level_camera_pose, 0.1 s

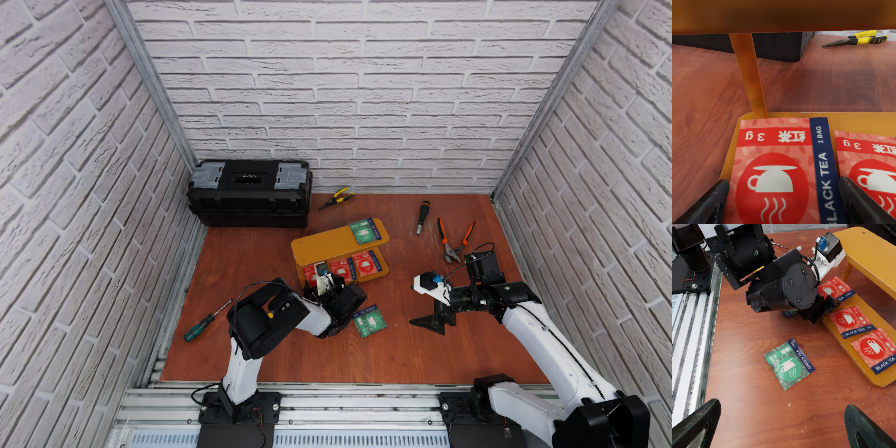R 203 746 321, -80 58 15, 19 1 98, 89. L -52 891 465, -32 38 87, 94 2 34, 77. Camera 931, 0 79 61, 100 0 0
R551687330420558515519501598089 L487723366468538587594502534077

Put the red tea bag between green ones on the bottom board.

L487724366468537587594501534072
